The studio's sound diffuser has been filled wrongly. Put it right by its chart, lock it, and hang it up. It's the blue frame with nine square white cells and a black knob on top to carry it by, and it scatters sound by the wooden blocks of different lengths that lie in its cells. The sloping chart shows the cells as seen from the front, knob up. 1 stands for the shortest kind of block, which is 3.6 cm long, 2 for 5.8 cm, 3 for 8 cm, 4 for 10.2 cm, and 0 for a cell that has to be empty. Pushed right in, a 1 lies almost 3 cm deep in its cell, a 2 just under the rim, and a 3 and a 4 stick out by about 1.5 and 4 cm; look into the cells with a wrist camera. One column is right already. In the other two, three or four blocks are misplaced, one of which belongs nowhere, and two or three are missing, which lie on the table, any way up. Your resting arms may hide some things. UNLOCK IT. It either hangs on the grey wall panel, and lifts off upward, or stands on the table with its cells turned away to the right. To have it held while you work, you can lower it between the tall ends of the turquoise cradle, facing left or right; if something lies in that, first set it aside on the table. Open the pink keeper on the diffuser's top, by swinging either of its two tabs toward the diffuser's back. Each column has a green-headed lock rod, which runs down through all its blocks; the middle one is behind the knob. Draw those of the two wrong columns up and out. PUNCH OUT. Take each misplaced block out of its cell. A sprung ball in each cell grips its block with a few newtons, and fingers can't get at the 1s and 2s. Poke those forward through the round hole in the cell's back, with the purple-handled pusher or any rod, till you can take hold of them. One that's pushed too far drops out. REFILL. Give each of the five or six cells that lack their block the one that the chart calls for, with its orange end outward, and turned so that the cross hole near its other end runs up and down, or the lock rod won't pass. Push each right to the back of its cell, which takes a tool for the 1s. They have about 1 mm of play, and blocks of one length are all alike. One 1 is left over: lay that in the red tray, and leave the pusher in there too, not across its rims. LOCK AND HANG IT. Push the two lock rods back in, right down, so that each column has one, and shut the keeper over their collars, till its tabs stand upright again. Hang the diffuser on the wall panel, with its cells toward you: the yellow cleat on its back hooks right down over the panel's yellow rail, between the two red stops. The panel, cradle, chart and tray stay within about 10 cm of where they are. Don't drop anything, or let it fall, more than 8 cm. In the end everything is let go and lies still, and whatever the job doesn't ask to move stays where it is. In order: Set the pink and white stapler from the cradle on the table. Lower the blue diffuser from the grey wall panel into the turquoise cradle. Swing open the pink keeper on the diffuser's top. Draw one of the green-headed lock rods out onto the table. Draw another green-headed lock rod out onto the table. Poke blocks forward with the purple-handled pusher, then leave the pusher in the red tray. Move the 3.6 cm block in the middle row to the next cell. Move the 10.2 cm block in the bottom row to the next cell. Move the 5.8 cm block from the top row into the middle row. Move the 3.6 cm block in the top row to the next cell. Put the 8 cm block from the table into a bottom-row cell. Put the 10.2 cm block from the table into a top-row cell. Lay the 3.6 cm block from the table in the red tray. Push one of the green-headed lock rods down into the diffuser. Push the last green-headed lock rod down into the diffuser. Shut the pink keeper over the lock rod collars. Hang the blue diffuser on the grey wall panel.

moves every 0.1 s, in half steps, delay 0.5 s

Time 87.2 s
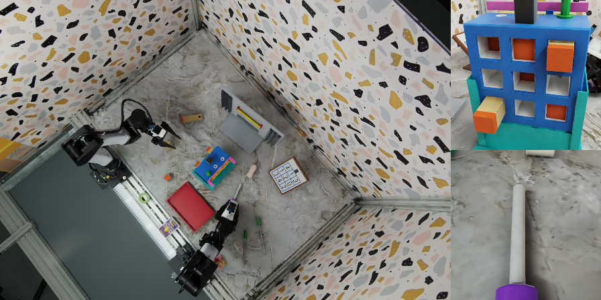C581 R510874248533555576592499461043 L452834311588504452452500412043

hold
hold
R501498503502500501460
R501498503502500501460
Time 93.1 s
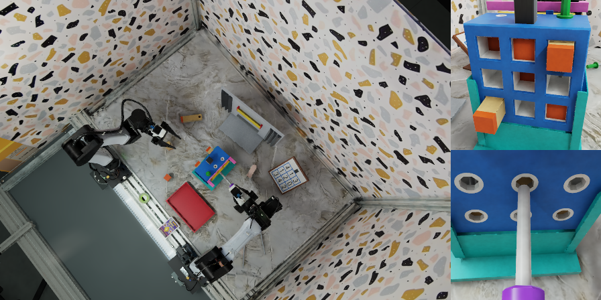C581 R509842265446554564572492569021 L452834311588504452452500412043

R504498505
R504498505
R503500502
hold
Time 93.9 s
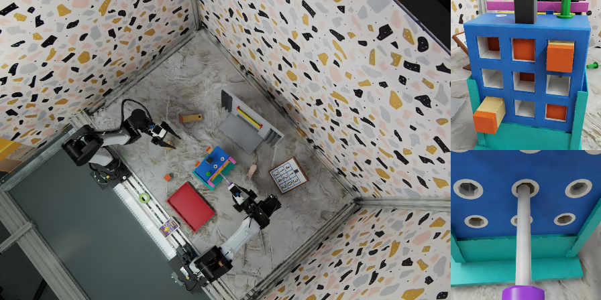C581 R509842266445554564572491569021 L452834311588504452452500412043

R495502509
R492500514
R489500515
R489500515
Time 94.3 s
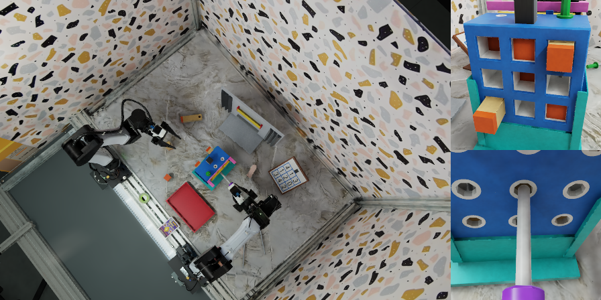C581 R509842266446554565572491568021 L452834311588504452452500412043

R488500516
R486500517
R486500517
R486500517
R485502519
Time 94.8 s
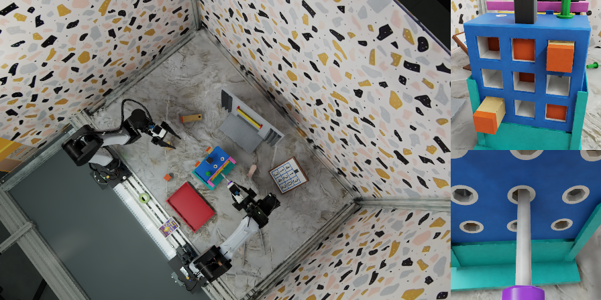C581 R508842267446554565573491568021 L452834311588504452452500412043

R485502519
R485502519
R485502519
R489500515
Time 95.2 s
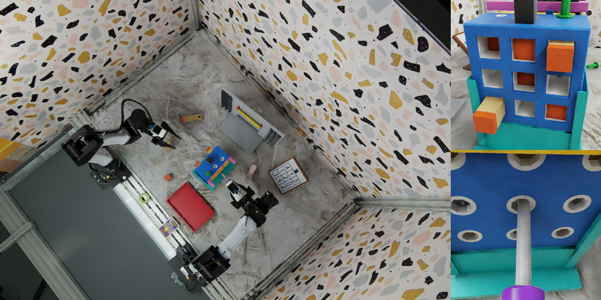C581 R506842269446554565573491568021 L452834311588504452452500412043

R495500513
R495500513
R495502513
R496502511
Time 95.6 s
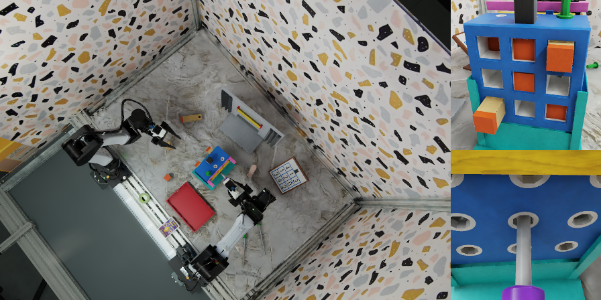C581 R503842272445554564572492569021 L452834311588504452452500412043

R495504509
R499504506
R501504503
R503504502
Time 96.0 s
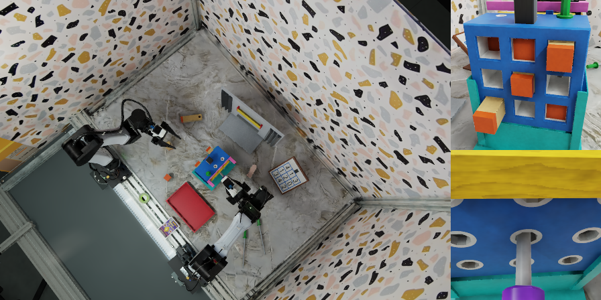C581 R501842273445553564572492569021 L452834311588504452452500412043

R503504502
R503504502
R502504501
R502504501
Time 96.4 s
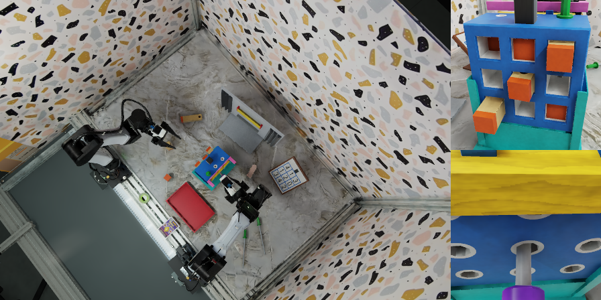C581 R500842274445553564572492569021 L452834311588504452452500412043

R502504501
R503502499
hold
hold
hold
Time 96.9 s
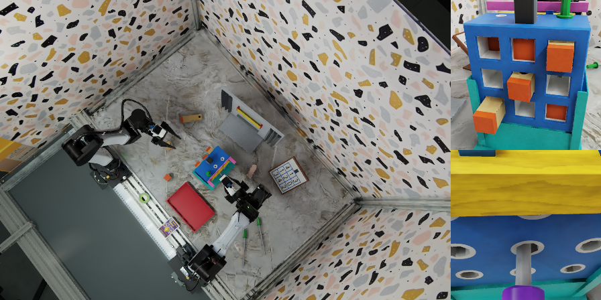C581 R500842274445554564572492569021 L452834311588504452452500412043

R510500487500498500490
R518502473500496500490
R532500456
R541500440
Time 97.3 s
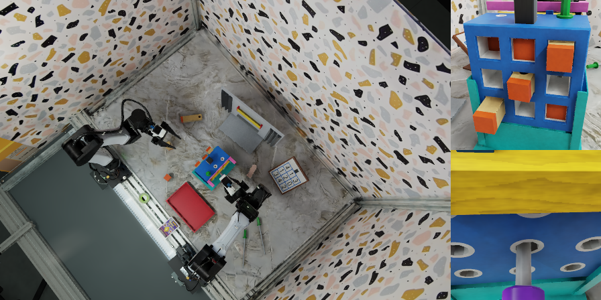C581 R500842274446554564572492569021 L452834311588504452452500412043

R546500436498494503490
R545502438499494506490
R543504441498494508490
R538508441498494512490
R531496451498496512490
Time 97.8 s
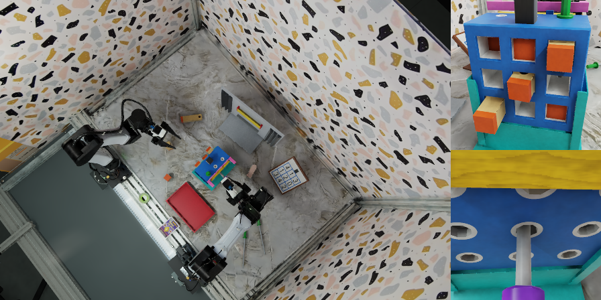C581 R505842269447555564572489568021 L452834311588504452452500412043

R522484462498496512490
R507464479498498512490
R501450491498498512490
R491458508498500512490
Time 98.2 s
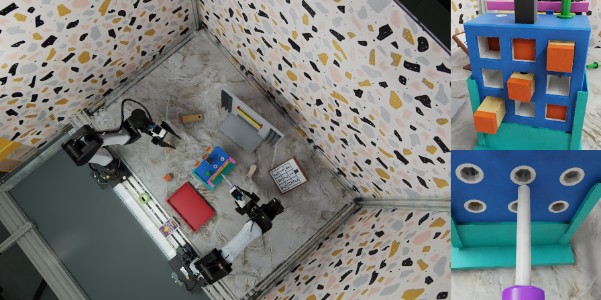C581 R514841260448556565572488568021 L452834311588504452452500412043

R485466519499500511490
R472480528499500511490
R466482536499500509490
R469484533500502507490
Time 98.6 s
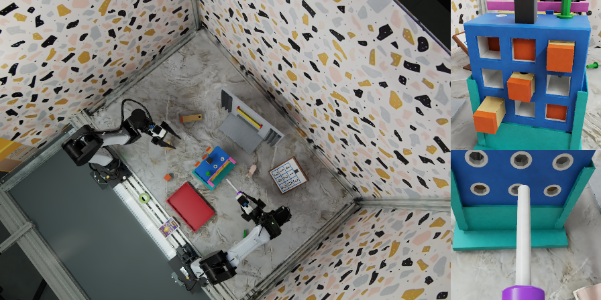C581 R518836256448556565572488568021 L452834311588504452452500412043

R477486524501502505490
R484490516500504507490
R487494515502502508490
R487496511502502508490
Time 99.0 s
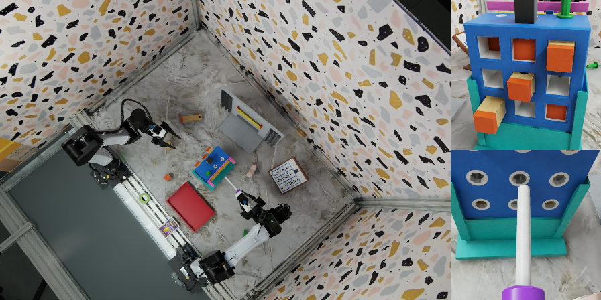C581 R515834260446556563571490569021 L452834311588504452452500412043

R487494511503500506490
R489492507503500506490
R493490505503500506490
R494490503503500506490
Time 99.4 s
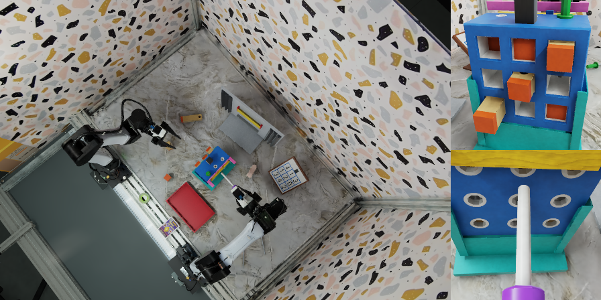C581 R512833263447556563572490569021 L452834311588504452452500412043

R495490501503500506490
R495490501503500506490
R495490501503500506490
R495490501503500506490
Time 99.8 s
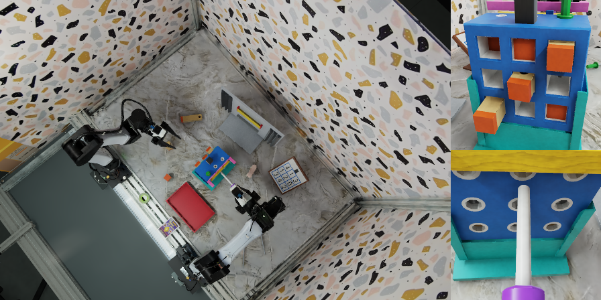C581 R511833264447556563572490569021 L452834311588504452452500412043

R495492501
R496494500
R496496500
hold
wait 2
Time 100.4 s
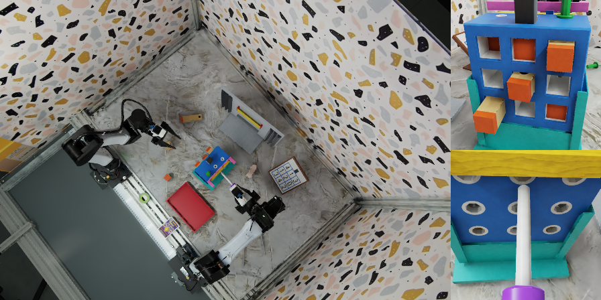C581 R511832264446555564572490569021 L452834311588504452452500412043

hold
R499500502
R499498502502500504490
R495498504
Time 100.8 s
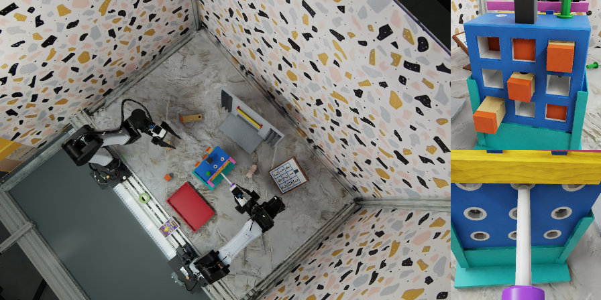C581 R510832264445554564572491569021 L452834311588504452452500412043

R493498508504500505490
R493500508
R493502508
R496502507
R500502504
R500502504
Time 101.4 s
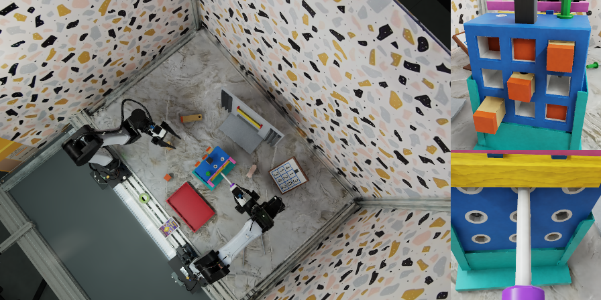C581 R510831264444552565572492569021 L452834311588504452452500412043

R500502504
R500502504
R500502504
hold
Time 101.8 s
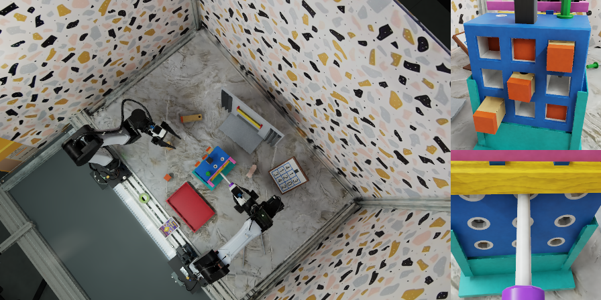C581 R509831265444551565573493568021 L452834311588504452452500412043

hold
hold
hold
R497500505
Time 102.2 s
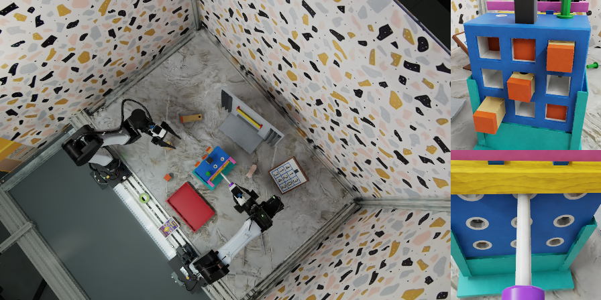C581 R509832265444551565572492568021 L452834311588504452452500412043

R496500511
R496500511
R496498511
R494498510
R492498514
R488498516
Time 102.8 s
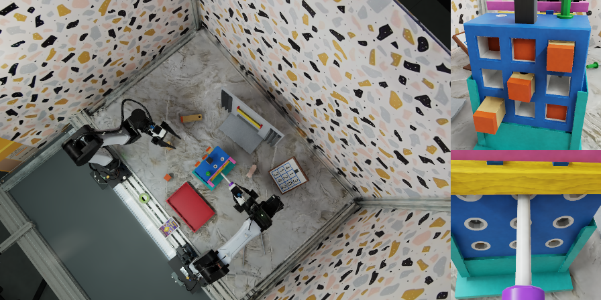C581 R509832266444551565572492569021 L452834311588504452452500412043

R487498518
R488498516
R488498514
R488498514
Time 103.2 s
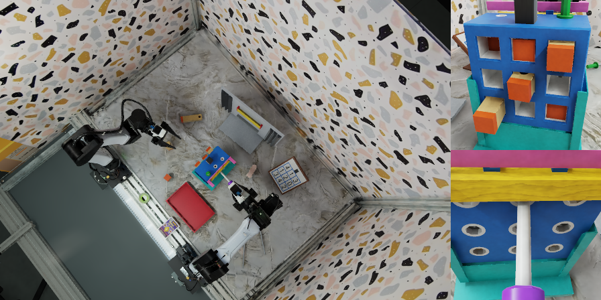C581 R508832267444551565572492569021 L452834311588504452452500412043

R488498514
R489500512
R492500509
R498500503
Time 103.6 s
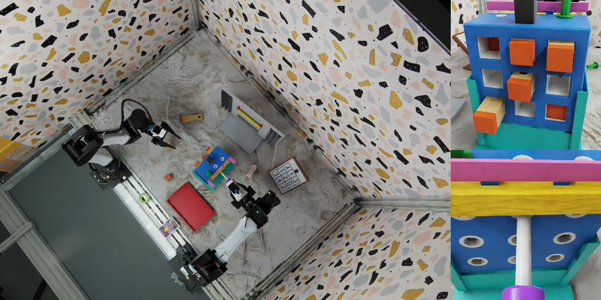C581 R506832269444551565572492569021 L452834311588504452452500412043

hold
hold
hold
hold
